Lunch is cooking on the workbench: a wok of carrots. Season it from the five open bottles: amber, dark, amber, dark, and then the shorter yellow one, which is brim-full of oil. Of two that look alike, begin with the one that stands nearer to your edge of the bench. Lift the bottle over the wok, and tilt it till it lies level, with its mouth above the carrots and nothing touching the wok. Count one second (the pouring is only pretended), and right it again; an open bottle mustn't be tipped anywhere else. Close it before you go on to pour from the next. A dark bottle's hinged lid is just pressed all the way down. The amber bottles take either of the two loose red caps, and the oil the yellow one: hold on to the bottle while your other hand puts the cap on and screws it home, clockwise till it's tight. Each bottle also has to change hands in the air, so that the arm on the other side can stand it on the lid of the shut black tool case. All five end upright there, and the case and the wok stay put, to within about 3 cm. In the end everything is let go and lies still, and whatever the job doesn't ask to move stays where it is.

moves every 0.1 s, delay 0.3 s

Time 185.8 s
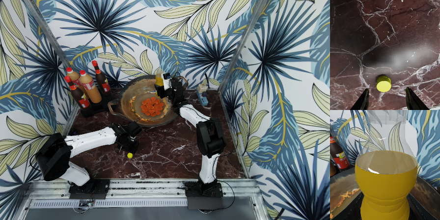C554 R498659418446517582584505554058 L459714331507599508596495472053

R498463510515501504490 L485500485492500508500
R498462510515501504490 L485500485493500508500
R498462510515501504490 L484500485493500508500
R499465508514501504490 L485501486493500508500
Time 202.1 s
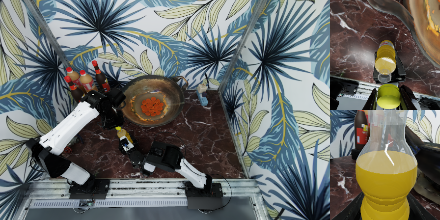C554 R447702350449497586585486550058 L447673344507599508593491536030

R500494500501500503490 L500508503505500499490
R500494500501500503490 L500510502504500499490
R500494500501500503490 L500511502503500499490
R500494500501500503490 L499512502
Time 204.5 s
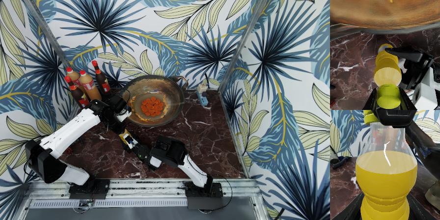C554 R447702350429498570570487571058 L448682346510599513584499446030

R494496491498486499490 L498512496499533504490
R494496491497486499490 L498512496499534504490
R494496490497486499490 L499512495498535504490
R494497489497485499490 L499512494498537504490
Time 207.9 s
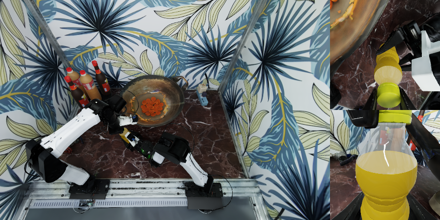C554 R447702352421500561560484578058 L448682347510599514529511405030

R498500498 L499504497499504501490
R498499498 L500504496498503501490
R499500498 L500504496
R499500498 L499504497
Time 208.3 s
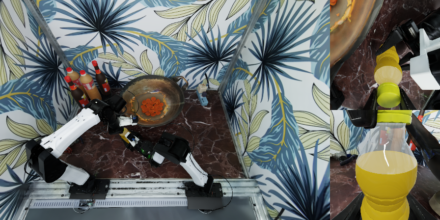C554 R447702352421500561560484578058 L448682347510598514524511404030

R499500498 L499503497
R499500498 L499504497
R499499498 L499503497
R499499498 L500503497
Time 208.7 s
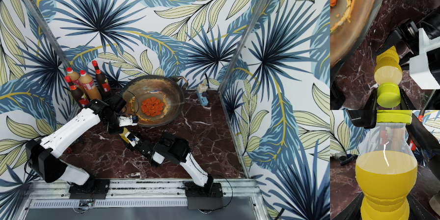C554 R447702352421500561560485578058 L448682347510598514523511403030

L500503497
L500503497
L499503498499505501490
L499503498499509501490
L499503498499513502490
L500503497500517503490
L500503497500516503490
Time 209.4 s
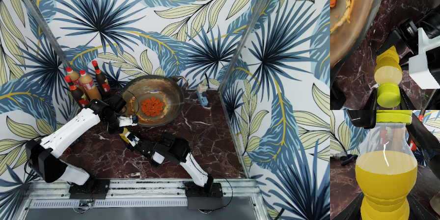C554 R447702351420500560560485579058 L448682347510598514522512403030

L499503498500514503490
L498503498500513503490
L498503498500512503490
L498503497500512504490
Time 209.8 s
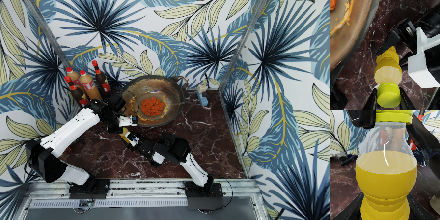C554 R447702352421500561560485579058 L448682347512598514519511402030

L498503497500512504490
L498503497500511504490
L498503497500509503490
L498503497499506503490
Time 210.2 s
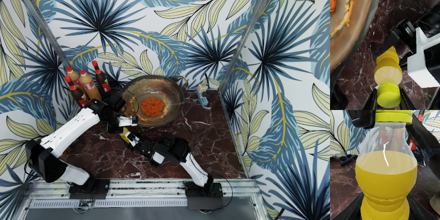C554 R447702352421500561560486578058 L448682347512598514517512402030

L498503497499504502490
L498503496498502502490
L498503496
L498503496
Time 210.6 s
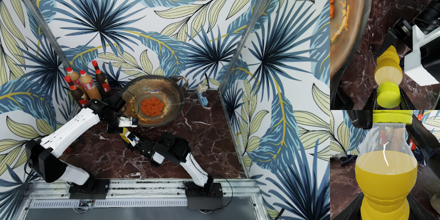C554 R447702352421500561560487579058 L448682347512598514509513401030

L498503496
L498503496498498502514
L498503496498498502514
L498503497498498501512
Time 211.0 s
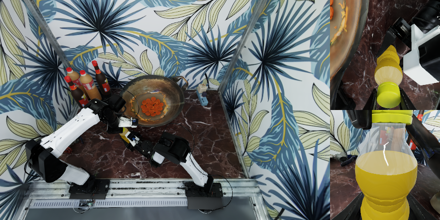C554 R447702352421500561560487579058 L448682347512598514506513401030

R504500506501504499490 L501497503500492498500
R508500513501508499490 L502493507503490496500
R509500514501508500490 L503492507503490496500
R508500513501508500490 L501487505502485489500
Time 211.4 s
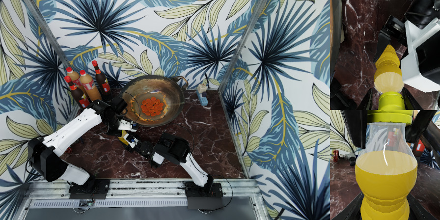C554 R445702348416500554554487583058 L447684344508599509498509400042

R508500512500507500490 L498481502501481483500
R506500509500506500490 L492474498500480476500
R504500506500504500490 L489470492500482473500
R503500504 L489470489499486471500
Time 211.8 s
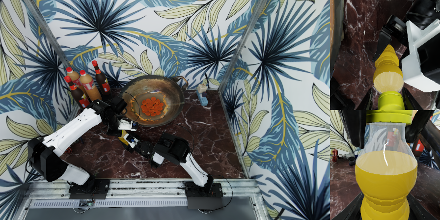C554 R445702348417500556555486582058 L446684345509599509503509400042

R501500502 L491471488499490470500
L495476489500493469500
L499480488501495468500
L506486489503497468511
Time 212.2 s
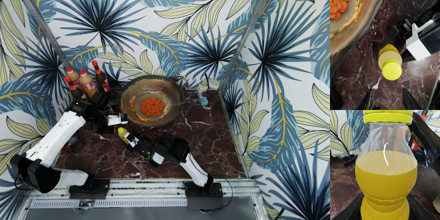C554 R447702350420500559559486580058 L440675345529594516524509403042

L510488492506497467511
L515493494509498468513
L516495496512498468507
R504489493496495502490 L520496498515499468510
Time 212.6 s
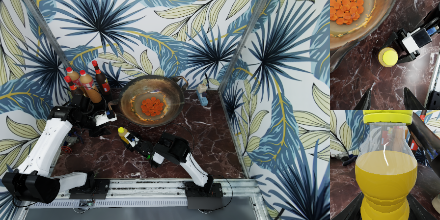C554 R447702350420500560559486579058 L436671342551583521535502406050

R509479486492492503490 L521496500517499469507
R517472478490488504490 L524494501519500469511
R517469475490486506490 L524492502518500470508
R510484479491488504490 L518487504515500476500
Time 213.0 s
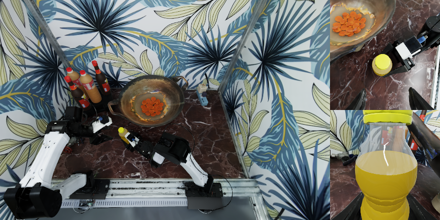C554 R448702350419501559559487580058 L439675338570565530539500408063

R510500480491488499490 L516483504513501479507
R510511481491489496490 L514483503512502481507
R513511482492490495490 L514487500510503482500
R510506485493491497490 L512488498508504484500
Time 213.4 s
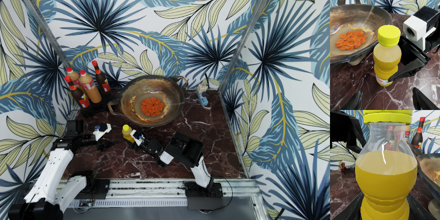C554 R454688345415495552552495585058 L444678337581544539541504409074

R505507488493492496490 L510486499507504487500
R501511491494494496490 L510487497507505485500
R498515493494495495490 L510488494508506484500
R498518495494496494490 L510490493508507484500
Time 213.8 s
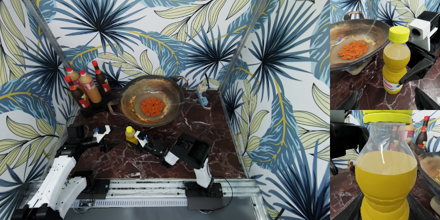C554 R459687341412496547547498588058 L446678337586530542542505409079

R498518496494497494490 L508485493508508483500
R498518496494498494490 L506482493508510483500
R498518497494498494490 L503484493504510484500
R499517498495499494490 L501486494500509485500
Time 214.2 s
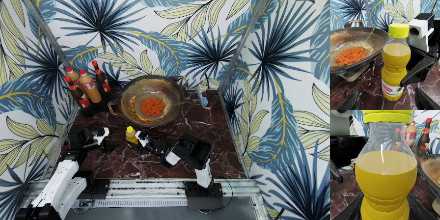C554 R459686340410495544544499590058 L448679336590518541541504409079

R499513499496499495490 L499486495500507490500
R499509499498499496490 L500485494503505494500
R500504499 L500486494504504497500
L500489495504503498500
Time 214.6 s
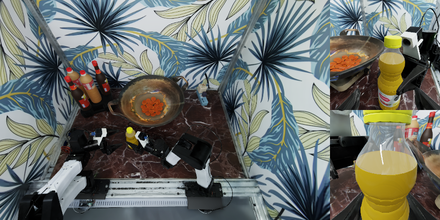C554 R459688339410500543543501590058 L450679335594505534535497406079

R500497500 L500493496502502498500
R500496500 L499495497
R500497501 L499497498
R500498501
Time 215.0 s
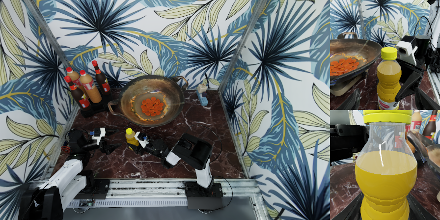C554 R459691339409504542542502591058 L450677334595501532532497405079

R500498500
R500498501
R500498501
R500498500
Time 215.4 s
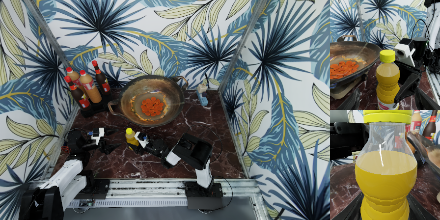C554 R459691339409503542542502591058 L450675334595499531531499405079

hold
R500498501
hold
hold
hold
R500498500
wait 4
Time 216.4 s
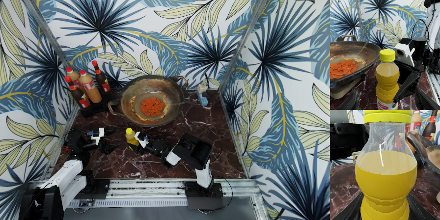C554 R459691339409503542542501591058 L449675334595499530530498405079

hold
hold
hold
L512500507501497500500
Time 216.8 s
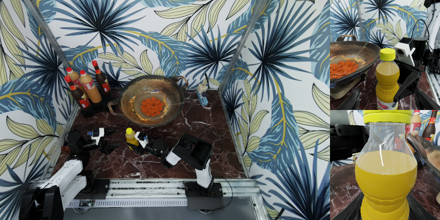C554 R459690339409502542542501591058 L449675334595499530530498405079

L524499514501495500500
L534498514502496500500
L536497516502496500500
L529492515504496500500
L524487514506497499500
L513483513507497498500
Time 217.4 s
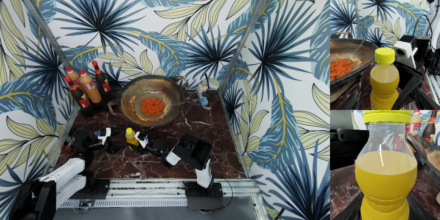C554 R459690339409502542542501591058 L458679335596502529529494404079

L507483510507497498500
L503483507507498497500
L503483504506499497500
L504484503506500497500
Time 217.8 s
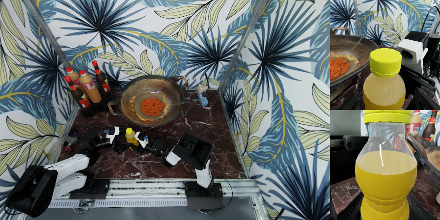C554 R459690339409502542542501591058 L464681337595504530530493405079

L504486502505501498500
L503487502505501498460
L502492501503501499460
L501497500501501500460
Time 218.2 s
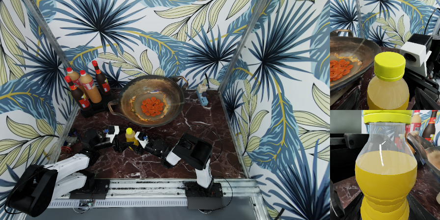C554 R459690339409502542542501591058 L464679338595503532532495405079

L501498499501501500460
L501498500501500500460
L501498500501500500460
R500505500 L501494500
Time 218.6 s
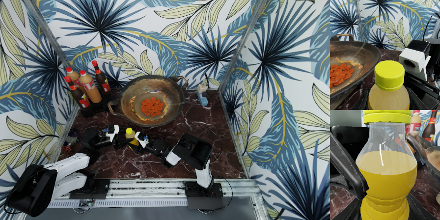C554 R459690339409502542542501591058 L465677339595501532532497405052

R500509500 L501490500
R500509500 L500491499
R500511500 L500494499
R500514500498500498535 L499496500
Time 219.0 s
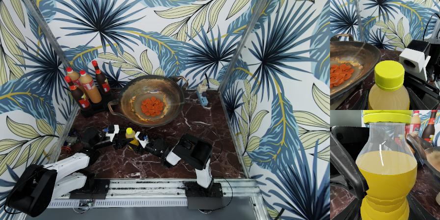C554 R459690339409502542542501591058 L465677339595501531531498405052

R500515500498500498535 L499497500
R500515500497500497530 L499496500
R499524500495500493500 L499492500
R499527500494500491500 L499490500504500498490
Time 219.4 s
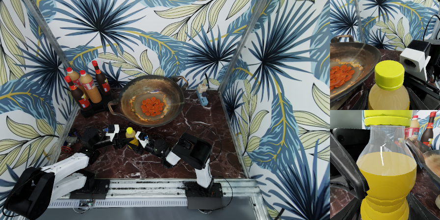C554 R459687339409496542542500591076 L465676339595502531532498405052

R499524501494500492500 L499491500504500498490
R499521501495500492500 L499492501504500498490
R512516494496500494500 L500493500504500499490
R525510487497500496500 L500494500504500499490
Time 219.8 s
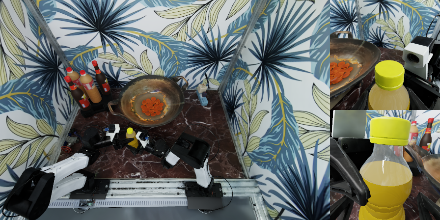C554 R459687339410494542542500591091 L465677338595503531532494405052

R532505483 L486493503501498500490
R531491484 L471490507500495500490
R527481487504499505500 L461489508498494501490
R526482487504499505500 L460490509496494501490
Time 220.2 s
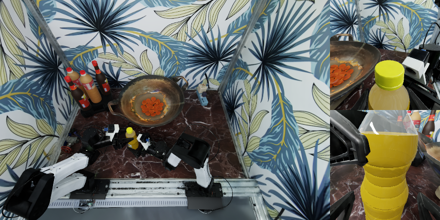C554 R463695337410505542542502591092 L465675338595502532532496405052

R525485487503499505500 L464493508495495501490
R524486487503499504500 L465496509494495500490
R518485490503499505500 L475499505494497500490
R511485493504499505500 L475497508495496500490
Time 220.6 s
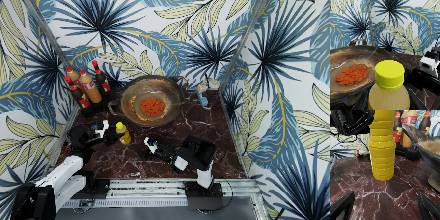C554 R473695333410506543543502590092 L452668343590499543543501410052

R504486496504499505500 L472495511496495500490
R502487497503499505500 L465493516496492500490
R502487497503499505500 L472497514496493500490
R502487497503499505500 L474500516495494499490
